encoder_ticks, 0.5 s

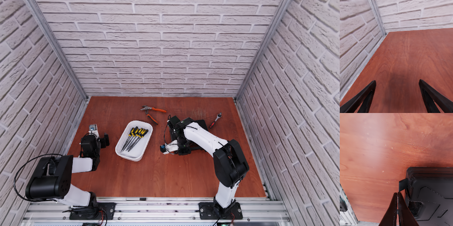R joints 33 103 78 -67 0 -66, 267 -128 82, -4 -2 -100, 99 16 -4, 0. L joints 5 89 21 43 -14 5, 375 369 69, 85 30 -42, 25 -95 -17, 85. Camera -104 -48 901, 62 -1 -79, 0 -100 2
2429,3219,2941,1283,2048,1295,0,2101,3063,2286,2538,1892,2106,85

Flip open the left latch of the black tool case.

2411,3245,2972,1298,2048,1282,0,2101,3063,2286,2538,1892,2106,85
